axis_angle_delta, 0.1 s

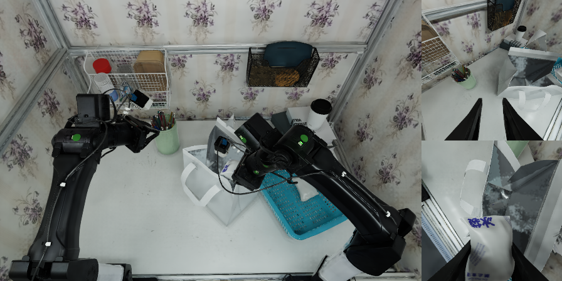R 237 -55 302, 34 30 -89, 85 -49 17, 51. L 342 201 369, 63 -56 -54, -66 -75 1, 30. Camera -145 35 886, 65 -1 -76, -1 -100 0

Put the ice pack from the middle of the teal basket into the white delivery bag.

right position: 3.7 2.4 2.4; rotation: 0.23 -0.96 -0.16 8.8; gripper: 4.4
left rotation: 0.66 -0.13 0.74 0.1; gripper: 3.0
